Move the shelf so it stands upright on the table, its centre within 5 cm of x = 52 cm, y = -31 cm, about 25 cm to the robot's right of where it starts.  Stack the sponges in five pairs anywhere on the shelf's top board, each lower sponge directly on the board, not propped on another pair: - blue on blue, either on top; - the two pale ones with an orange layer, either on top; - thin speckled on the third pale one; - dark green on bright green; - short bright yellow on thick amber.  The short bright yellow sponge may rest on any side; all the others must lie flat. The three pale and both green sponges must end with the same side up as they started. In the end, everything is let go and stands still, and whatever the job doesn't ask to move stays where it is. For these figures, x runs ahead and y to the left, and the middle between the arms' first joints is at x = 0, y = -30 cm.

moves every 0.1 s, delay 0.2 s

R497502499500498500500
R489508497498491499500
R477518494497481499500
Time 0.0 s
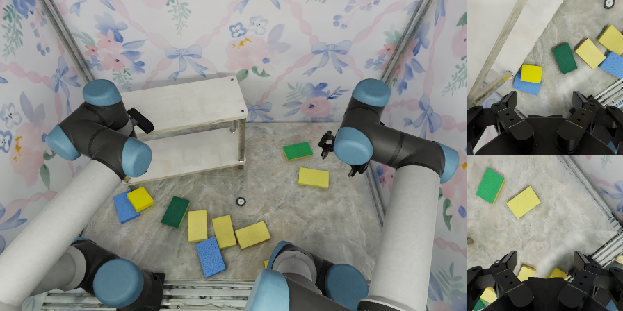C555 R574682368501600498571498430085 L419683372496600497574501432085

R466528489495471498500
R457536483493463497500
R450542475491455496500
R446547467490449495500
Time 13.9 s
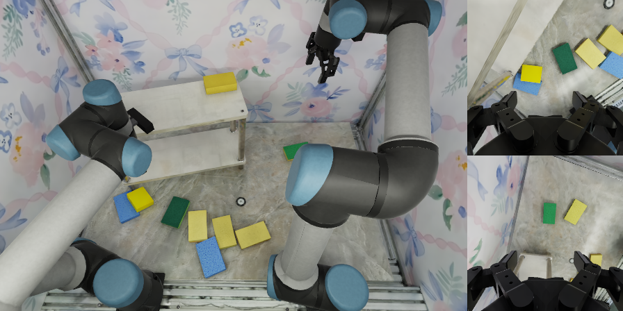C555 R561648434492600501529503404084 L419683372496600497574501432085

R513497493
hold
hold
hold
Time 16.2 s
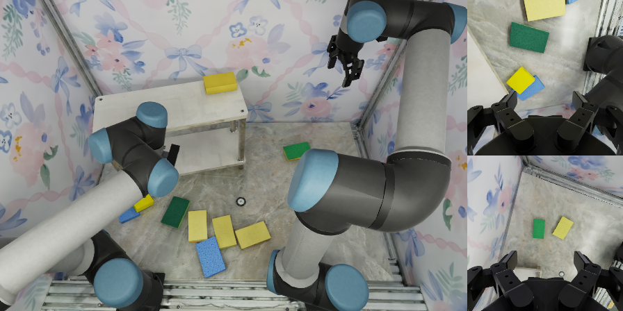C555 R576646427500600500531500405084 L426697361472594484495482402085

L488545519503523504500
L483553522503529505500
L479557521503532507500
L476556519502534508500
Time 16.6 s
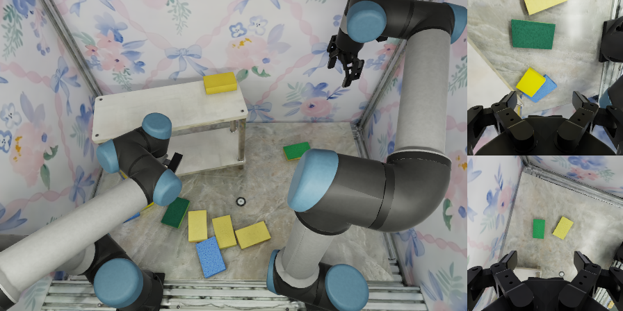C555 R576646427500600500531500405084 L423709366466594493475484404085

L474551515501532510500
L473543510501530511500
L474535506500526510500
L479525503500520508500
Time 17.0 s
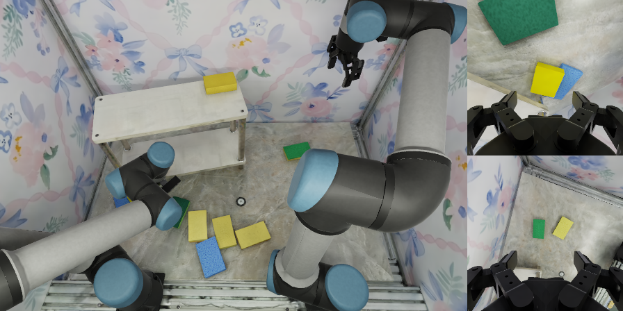C555 R576646427500600500531500405084 L414728373457590511440481422085

L486515502500512505500
L493506500500505503500
L498502500
hold
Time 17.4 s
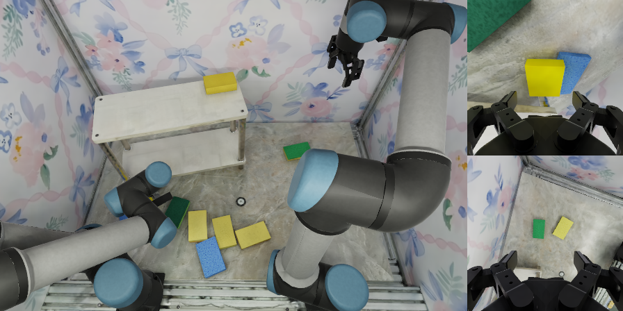C555 R576646427500600500531500405084 L407737374453585522426476437085

hold
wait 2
L499504501
L498509501
L496512501
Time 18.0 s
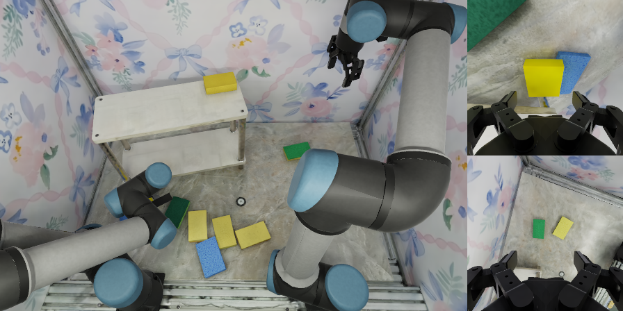C555 R576646427500600500531500405084 L407737374452585522426475438085

L495513500500499499500
L494512500
L494513500
L495512501
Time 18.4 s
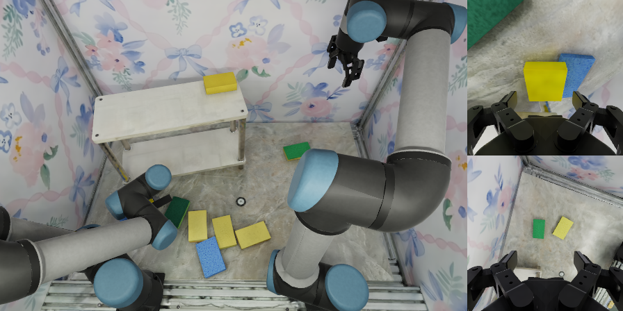C555 R576646427500600500531500405084 L406741374453585522426475438085

L495512500
L496508500
L496508500
L496508500
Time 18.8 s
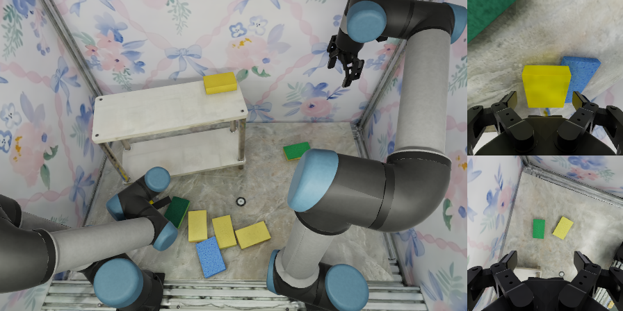C555 R576646427500600500531500405084 L405745375453586522426476437085

L496507500
L496505499
L497505500
L497504500499500500460
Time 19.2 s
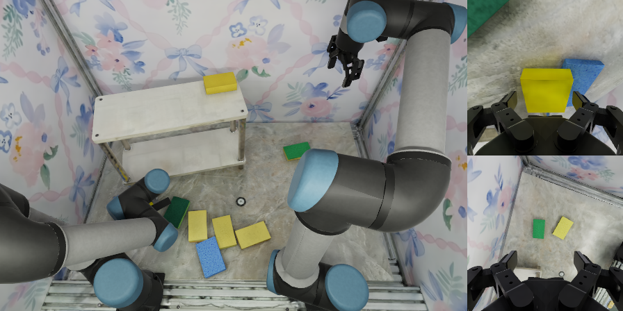C555 R576646427500600500531500405084 L404748375453586522426476437085

L498503500499500500460
L498501499499499500460
L499500500500499500474
L499500500500499500489
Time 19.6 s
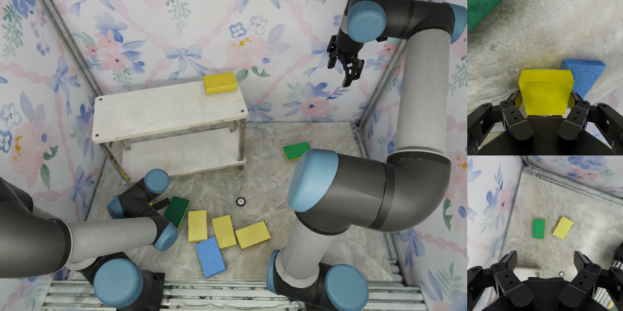C555 R576646427500600500531500405084 L403749375453586521426475438063

L499500500500500500490
L500500500500500500490
hold
L500494500
L500488500
L500483500
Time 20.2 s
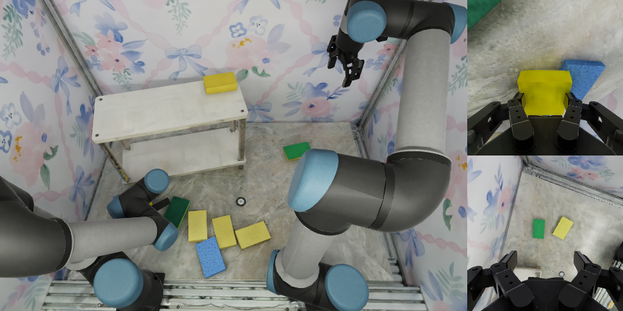C555 R576646427500600500531500405084 L403749375453586521426475438055

L500483500
L501489501
L501495501
hold
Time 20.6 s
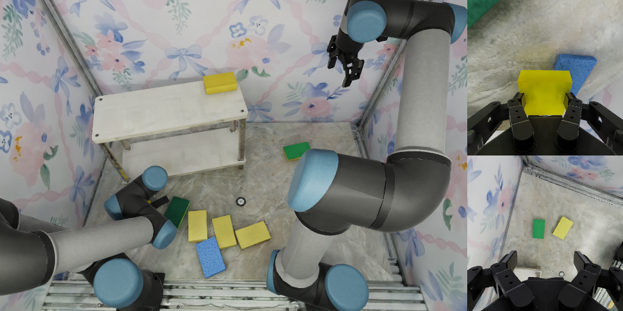C555 R576646427500600500531500405084 L403744374453586521426475438055

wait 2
L502499501
L506497501498502498490
L511495502495505497490
L518491503492508495490
L523487503489511494490
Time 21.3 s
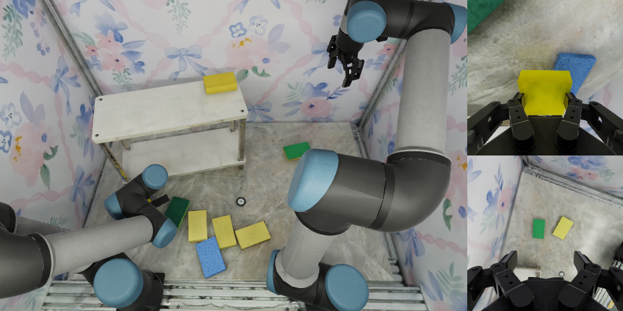C555 R576646427500600500531500405084 L404743375454587520425475439055

L528482503488513492490
L531478503486515490490
L534473503486517489490
L537467502486520487490
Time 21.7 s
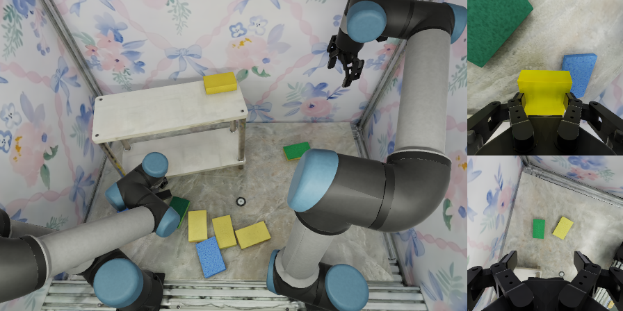C555 R576646427500600500531500405084 L413738376464592514415474454055

L538460501487522486490
L539454499488523484490
L538449497489524483490
L538445495491525481490
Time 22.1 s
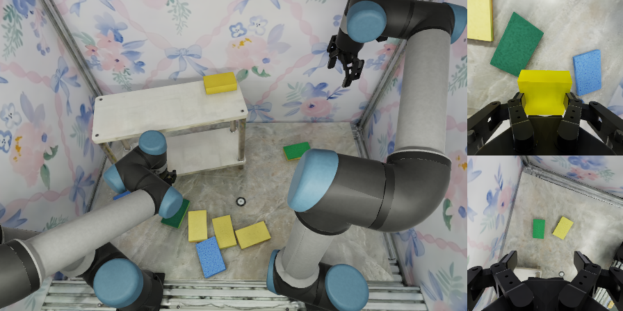C555 R576646427500600500531500405084 L426725376482598503403483481055

L536441493492526481490
L533438491494525480490
L530436489496524481490
L527436488498523481490
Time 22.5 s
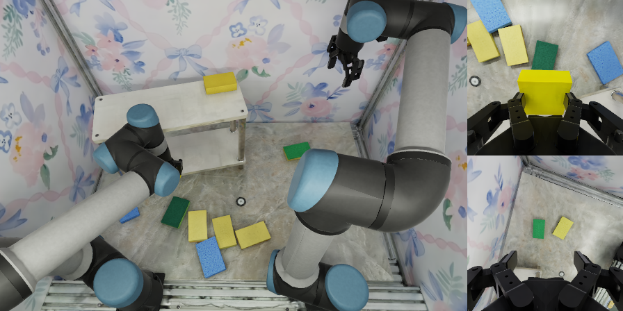C555 R576646427500600500531500405084 L440705374505600493401506514055

L524438487500522482490
L520442486501520482490
L517447486502517484490
L513453487502514486490
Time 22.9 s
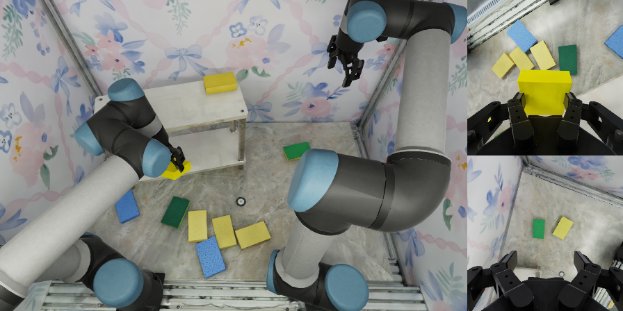C555 R576646427500600500531500405084 L450682369525596486413529541055

L510461489502512489490
L507471491502509492490
L504483495501505495490
L502492498501502498490
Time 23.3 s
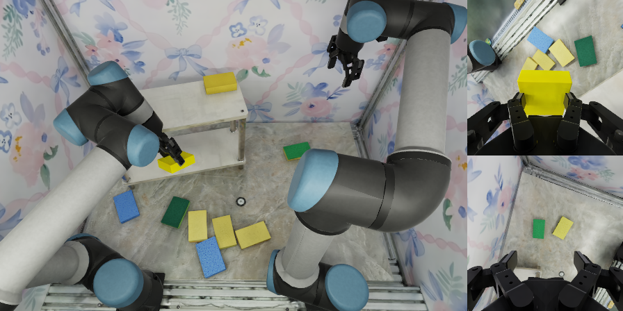C555 R576646427500600500531500405084 L455666364538591482428541556055

L500497500
L500499500
hold
hold
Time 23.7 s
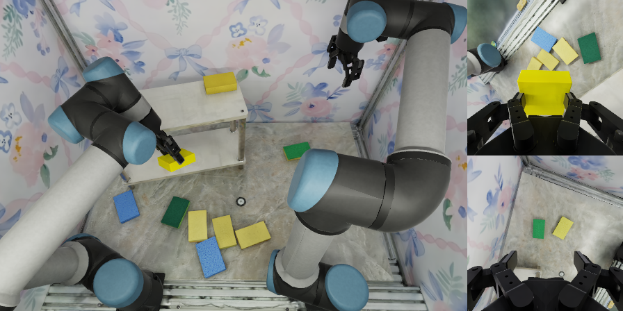C555 R576646427500600500531500405084 L455663364540590482431543558055

hold
L504496508502502499490
L513487531506506498490
L525476564513513496490
L535470596519518495490
L541471618524522495490
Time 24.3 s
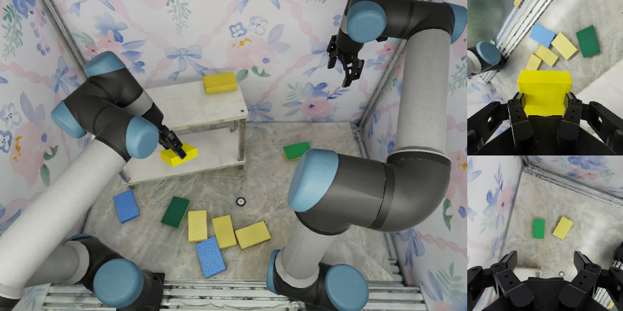C555 R576646427500600500531500405084 L458660370541590484435541564055

L543478629525524496490
L540488629526524498490
L534497618523521499490
L525504595519516500490
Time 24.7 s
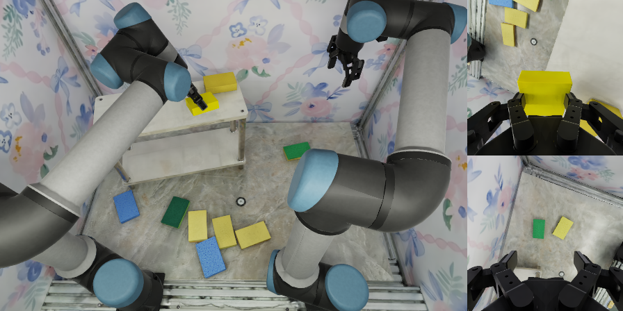C555 R576646427500600500531500405084 L474650412544590499458522588055

L515506561512510501490
L505505527505504501490
L500503507
L499502501
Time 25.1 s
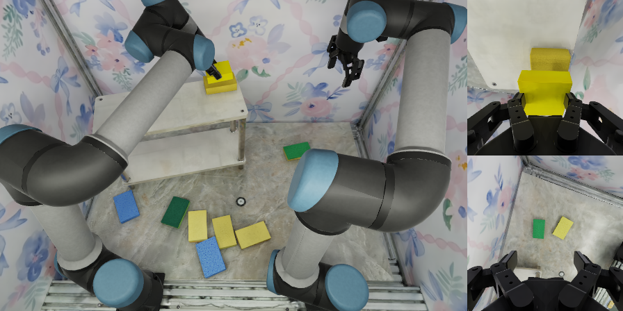C555 R576646427500600500531500405084 L483650443546588510476501597055

L500502501
L500502501
hold
hold
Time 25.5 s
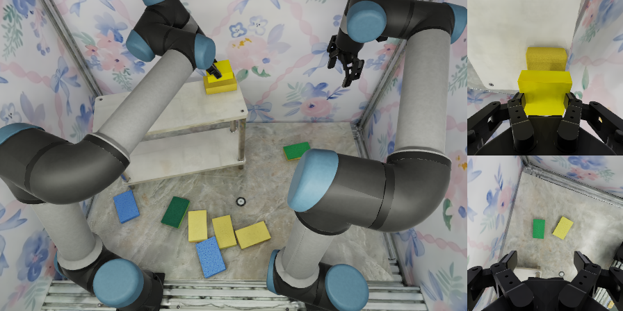C555 R576646427500600500531500405084 L483650444545589510476501597055

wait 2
L500506501
L500510501
L500510500
L500509500500501500490
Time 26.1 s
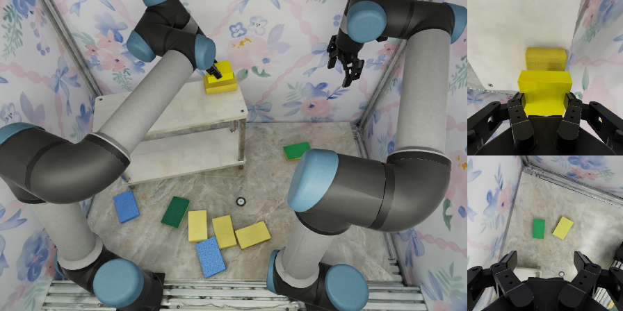C555 R576646427500600500531500405084 L483651444545589510476501597055

L500510500
L500508499
L500506499
L500505499
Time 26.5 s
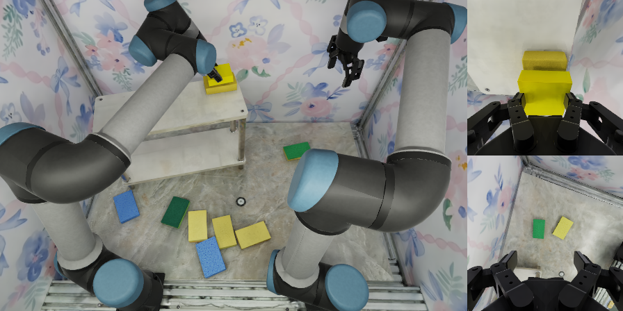C555 R576646427500600500531500405084 L483655444545589510477501597055

L500504499500500500519
L500504499500500500519
L500502499500500500519
L500501499500500500511
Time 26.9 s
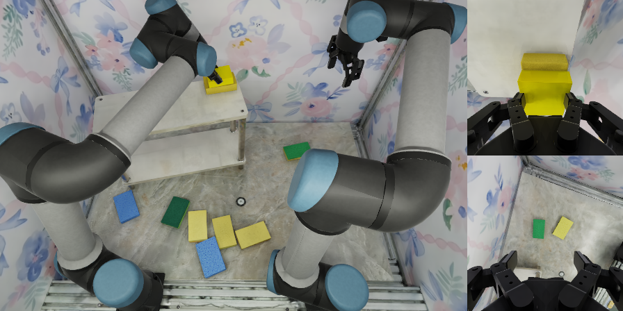C555 R576646427500600500531500405084 L483656444545589510477501597059

hold
hold
L500495499500500500512
L500489499500500500512
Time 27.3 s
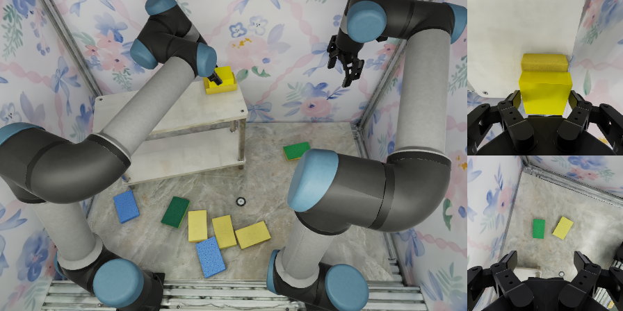C555 R576646427500600500531500405084 L483657444545589510477501597074

L500485499500500500511
L500485500
L500485500
L500485500
